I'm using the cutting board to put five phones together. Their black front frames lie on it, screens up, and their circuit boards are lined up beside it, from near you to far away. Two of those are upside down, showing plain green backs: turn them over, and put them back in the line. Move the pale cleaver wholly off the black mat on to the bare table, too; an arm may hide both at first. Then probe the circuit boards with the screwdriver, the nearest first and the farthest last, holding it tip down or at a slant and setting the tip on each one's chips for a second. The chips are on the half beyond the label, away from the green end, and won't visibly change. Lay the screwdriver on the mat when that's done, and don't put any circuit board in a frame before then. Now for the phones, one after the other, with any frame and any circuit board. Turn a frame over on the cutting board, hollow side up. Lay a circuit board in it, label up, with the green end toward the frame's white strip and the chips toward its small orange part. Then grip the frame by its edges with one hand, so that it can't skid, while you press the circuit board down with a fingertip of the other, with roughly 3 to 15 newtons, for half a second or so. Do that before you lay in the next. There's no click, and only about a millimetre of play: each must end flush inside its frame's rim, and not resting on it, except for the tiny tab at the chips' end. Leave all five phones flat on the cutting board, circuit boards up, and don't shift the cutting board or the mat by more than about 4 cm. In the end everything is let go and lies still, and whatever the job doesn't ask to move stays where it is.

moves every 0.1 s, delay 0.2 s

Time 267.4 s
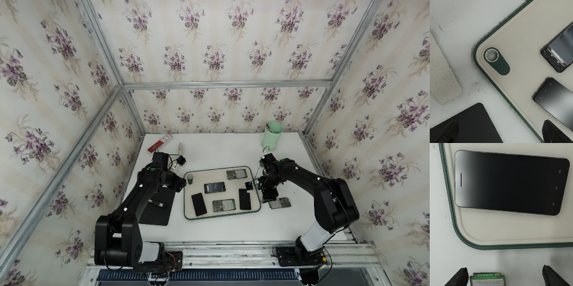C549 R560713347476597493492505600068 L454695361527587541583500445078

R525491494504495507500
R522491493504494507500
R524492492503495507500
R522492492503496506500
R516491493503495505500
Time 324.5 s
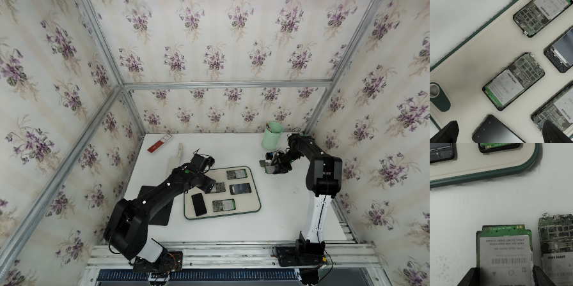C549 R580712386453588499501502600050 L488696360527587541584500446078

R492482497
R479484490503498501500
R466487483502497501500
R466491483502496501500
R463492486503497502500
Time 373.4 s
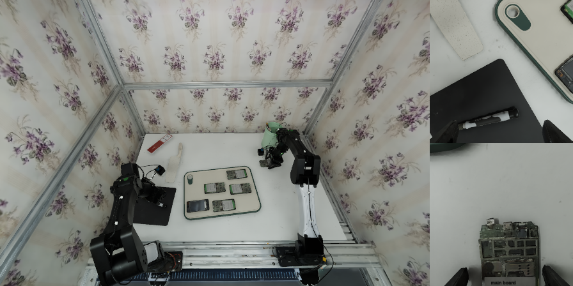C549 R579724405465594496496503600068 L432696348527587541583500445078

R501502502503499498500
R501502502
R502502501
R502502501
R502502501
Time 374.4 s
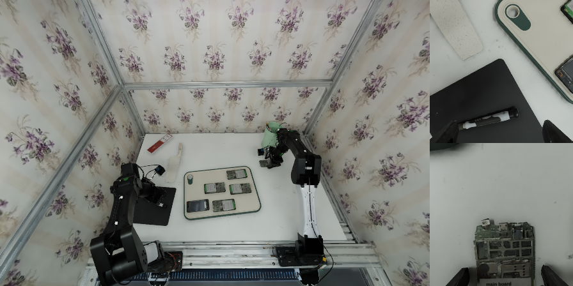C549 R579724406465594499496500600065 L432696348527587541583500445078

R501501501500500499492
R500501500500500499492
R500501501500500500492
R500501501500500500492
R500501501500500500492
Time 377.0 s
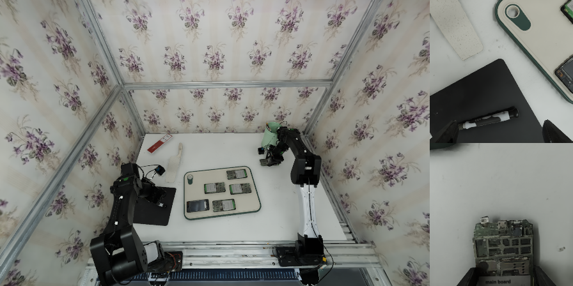C549 R580718409467594501496497600050 L432696348527587541583500445078

R498478487
R499482490
R500481494
R500481495
R499481496
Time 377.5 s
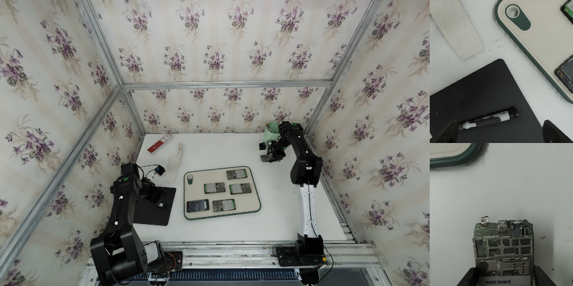C549 R580712407466594500496498600050 L432696348527587541583500445078

R499481496
R496481495502500500500
R493482495501500500500
R482488488500500500500
R471496481498500500500
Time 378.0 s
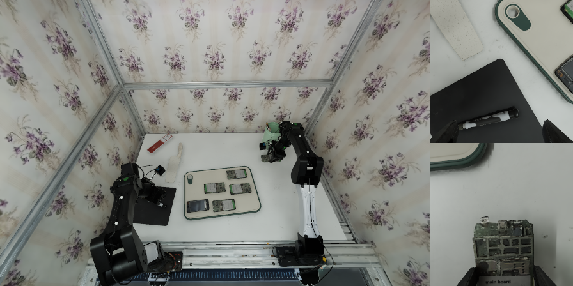C549 R580710406466594500496498600050 L432696348527587541583500445078

R469498482
R464495489
R465495491505501500500
R464497487504501500500
R472496494505501500500
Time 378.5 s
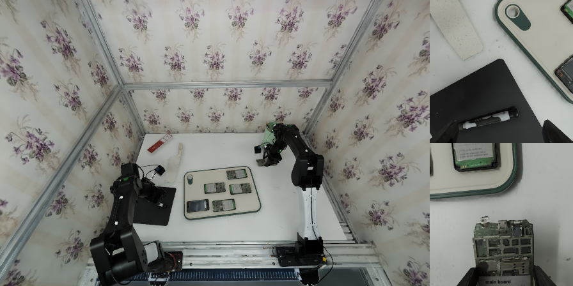C549 R570709397466594494494504600050 L432696348527587541583500445078

R470497495505502501500
R469498492505502501500
R464499486504502501500
R469497492504502501500
R468496493505502501500
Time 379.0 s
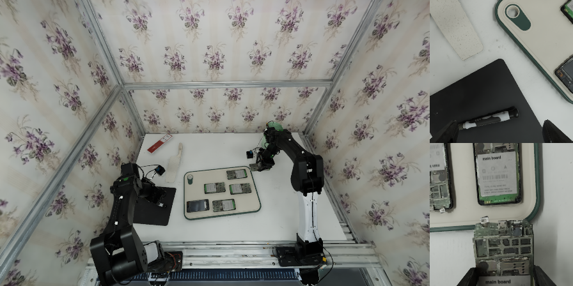C549 R558709389467594494493504600050 L432696348527587541583500445078

R468498492504503501500
R464499485503502501500
R470498491504502501500
R468498490504502501500
R468498490504503501500
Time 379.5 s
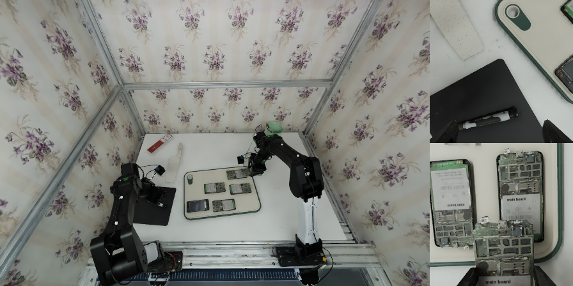C549 R544709379467594493491504599050 L432696348527587541583500445078

R464499486504502500500
R471498491504502500500
R470498491504502500500
R470499491504503500500
R466499486504503500500
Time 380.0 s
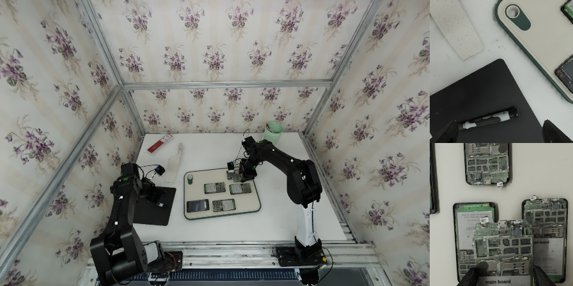C549 R532709372467594493489503599050 L432696348527587541583500445078

R472499490504502500500
R470498490504502500500
R469499491504503500500
R465499487504503500500
R471499490504503500500
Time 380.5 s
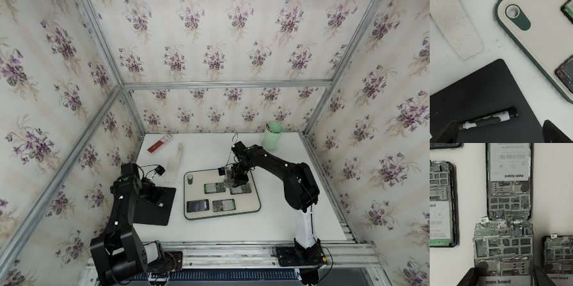C549 R521709365467594493489504599050 L432696348527587541583500445078

R470499489504503501500
R469499490505504501500
R464499487505503501500
R471498491505503501500
R469498491504503501500
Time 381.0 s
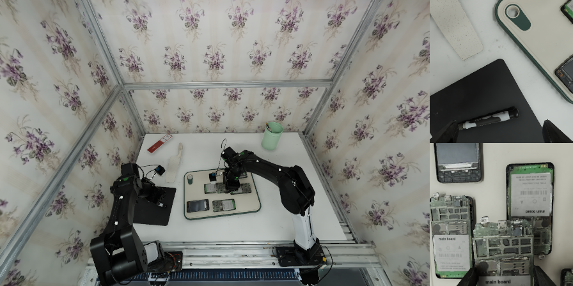C549 R509710356468594492488504599050 L432696348527587541583500445078

R467498492504504501500
R461498490505503501500
R465499494505502502500
R464504492504502501500
R465509493503503500500
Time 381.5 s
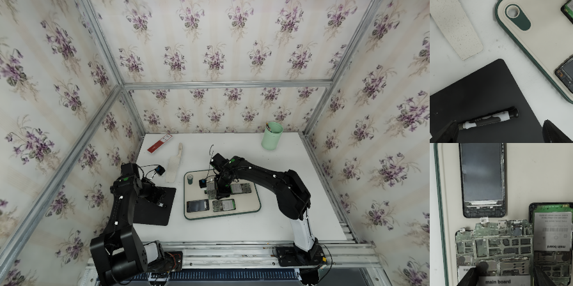C549 R499708348467594492487503599050 L432696348527587541583500445078

R464511494503504500500
R467511493503503500500
R472514495503503500500
R476515500503503500500
R478517504503503500500
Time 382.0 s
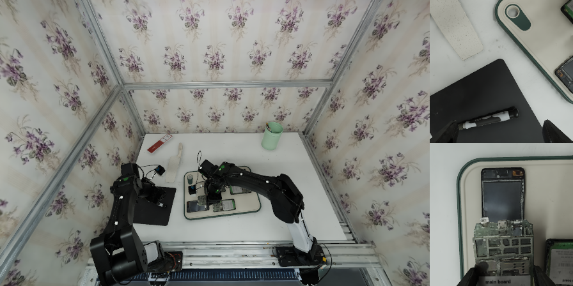C549 R488708341467594493486503599050 L432696348527587541583500445078

R480516504503503501500
R481515505504503501500
R482513505504502501500
R484515506504502501500
R486517507503502501500
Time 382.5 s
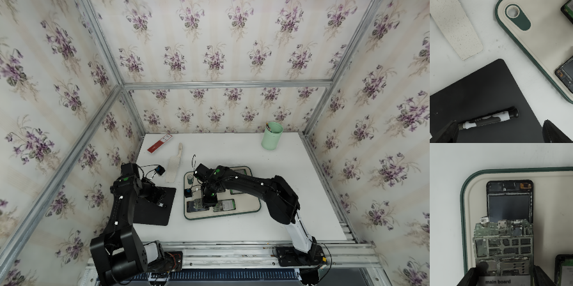C549 R484710338468594493487503599050 L432696348527587541583500445078

R487518508504502501500
R489516507503502501500
R490516507503502500500
R492516506503501500500
R492516505
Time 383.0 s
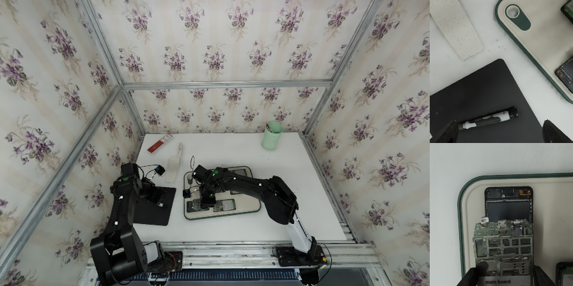C549 R483711339467594494488502599050 L432696348527587541583500445078

R492515505
R493515505
R495514504
R496508503
R498502502
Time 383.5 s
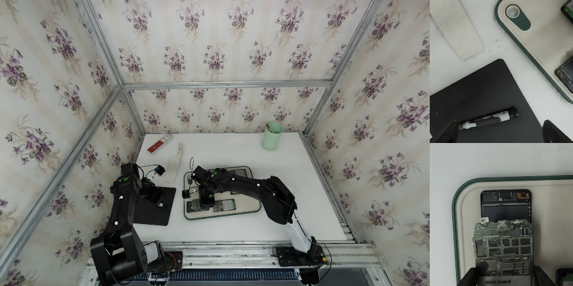C549 R481714339467594495488501599050 L432696348527587541583500445078

hold
hold
hold
hold
R496502498
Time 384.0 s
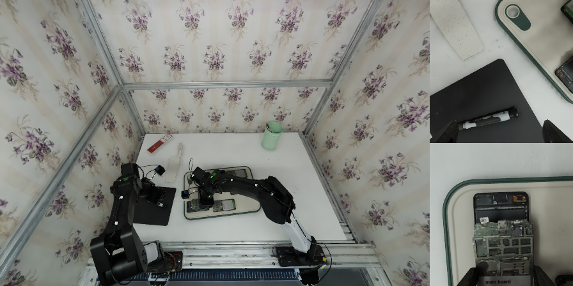C549 R480716340467594497489500599050 L432696348527587541583500445078

R491504498
R488505498
R489503500
R489499501
R489497503
R487497503
R487499502
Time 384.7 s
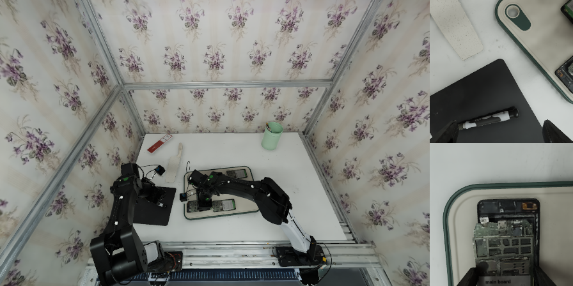C549 R478718339468595496488501599050 L432696348527587541583500445078

R488501501
R491500501
R494498501
R496496502
R497497502
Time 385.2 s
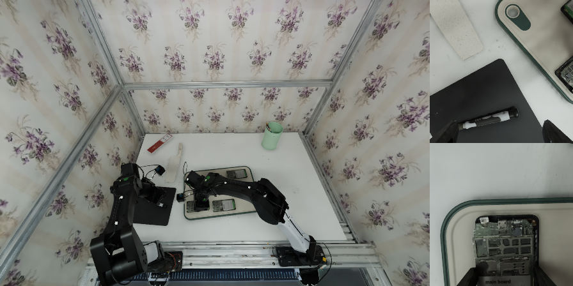C549 R475719338467594496488500599050 L432696348527587541583500445078

R497497502
R497497502
R498497502
hold
hold
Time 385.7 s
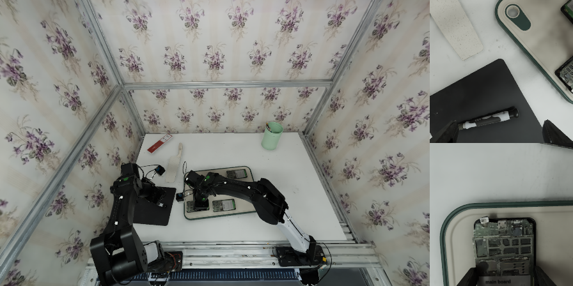C549 R474719339466594497488499599050 L432696348527587541583500445078

hold
hold
hold
hold
hold
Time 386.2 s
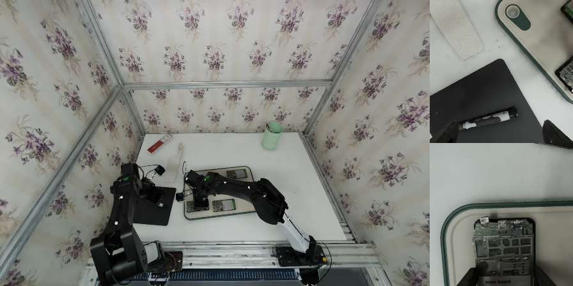C549 R474719339467594496488500599050 L432696348527587541583500445078

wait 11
R499500501
hold
hold
hold
hold
hold
hold
hold
hold
hold
R500500500500500500518
R500500500500500500518
R500500500500500500512
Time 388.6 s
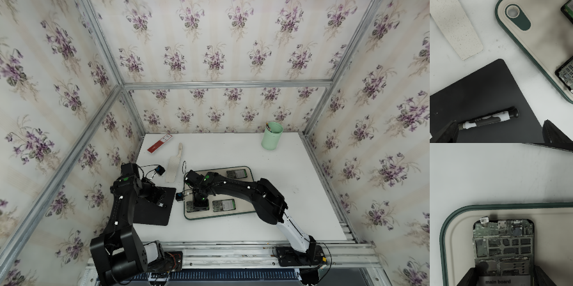C549 R474719339467594496488500599053 L432696348527587541583500445078

hold
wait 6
R502494500499500503508 L507503499498501498495
R505488500499500506508 L515506497496501497495
R508488500498500511505 L528512494493502494492
R511485501498500516500 L538517491490503491492
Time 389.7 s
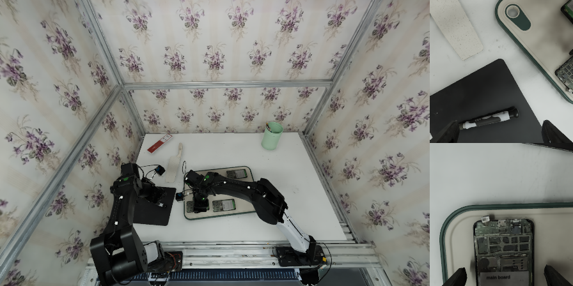C549 R474719339467594496488500599075 L432696348528587540583499445074

R510478504499500520500 L543521489488503490492
R506479506500500522500 L544522489487502489492
R503479505500499524500 L545522490487501489492
R501479504500498525500 L545521490488501488492
R499479504501498521500 L534516493491500490492
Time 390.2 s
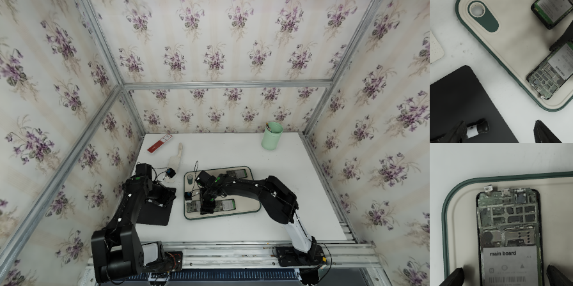C549 R481721338454588493491503600076 L448702344538589527579484441059

R499479504501497521500 L534515494491500490492
R501479503501497521500 L537515494490500490492
R504479502501498522500 L542517492489502490492
R503479502502498519500 L535515493490501491492
R500479502502498517500 L529513494492500492492
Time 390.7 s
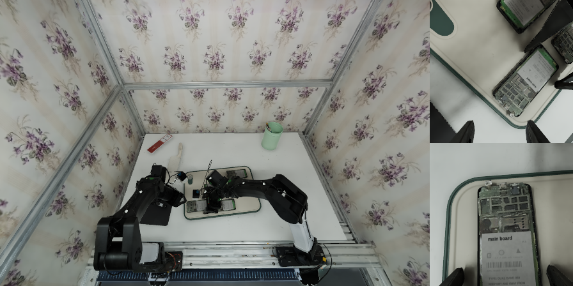C549 R485720339438578491491504599076 L462708341547587514575470441045

R498479501502498515500 L525511496493499493492
R499479501502498513500 L524510494493500493492
R499479501502499511500 L518508495494500494492
R498479501502499509500 L511505496496500496492
R498479500502499508500 L507504497497500497492
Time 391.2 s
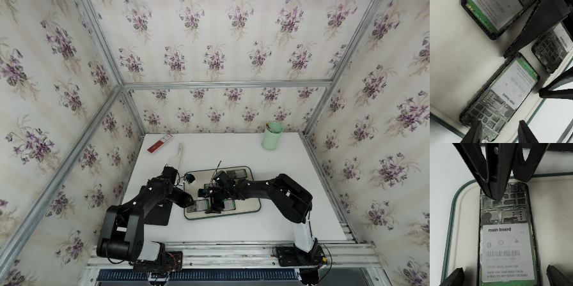C549 R486720340430571490490503599076 L470712340553585508572460443030

R498479500502499507500 L506504496497500498492
R499480500502499506500 L506504496497501498492
R499488501502500505500 L505504495497501498492
R499498501501500504500 L504504496498501499492
R500509500 L502502497499500499494
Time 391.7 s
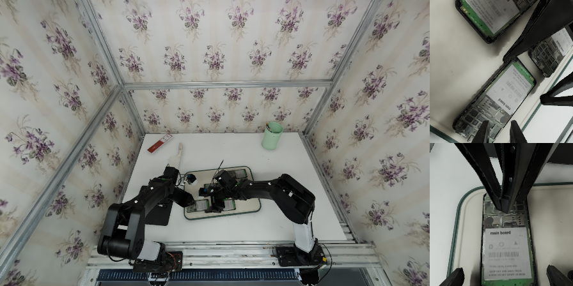C549 R485716340427567491489501599076 L471712340554584507571459444016

R501512499 L501500499500500500495
R501514500 L500500500500500500495
R501517500 L500500500500500500495
R502521499498500498500
R502522499497500497500
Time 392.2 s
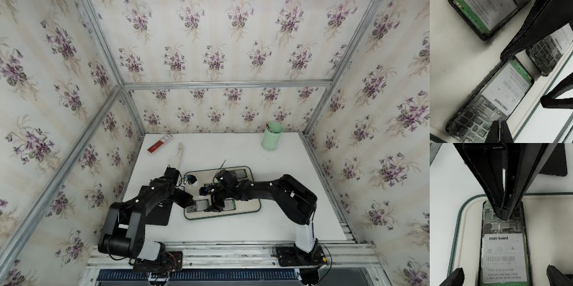C549 R485715340424564492488498599076 L472713339555583506571457444000

R503522498497500496500
R504520498497501496500 L500500500500500500506
R504518498497501496500
R504518498497501496500
R504518498497501496500
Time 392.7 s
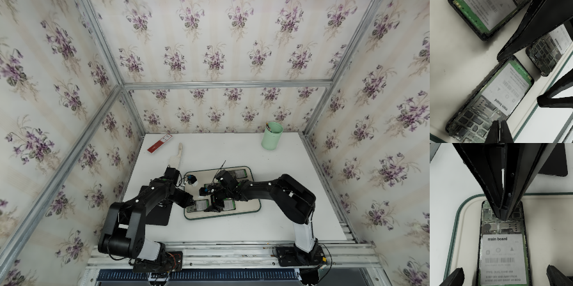C549 R484716340423564492488498599076 L472713339555583506571457444000

R503516498498500497500
R503511499499500498495
R501504500500500499495
R500500501501500500492
R500500501501500500492
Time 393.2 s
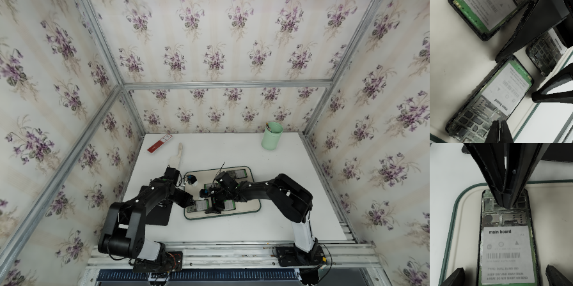C549 R485720340425566490488501599072 L472713339555583506571457444000

R500500501501500500492
R500500501500500500492
R500500501500500500492
R500500501500500500492
R500500500500500500492
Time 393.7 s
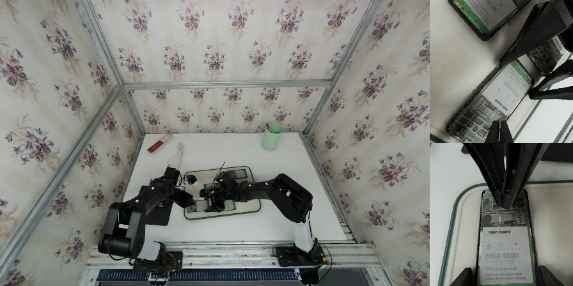C549 R485720340425565491488501599059 L472713339555583506571457444000

R500500500500500500495
R500500500500500500495
R500500500500500500506
hold
hold
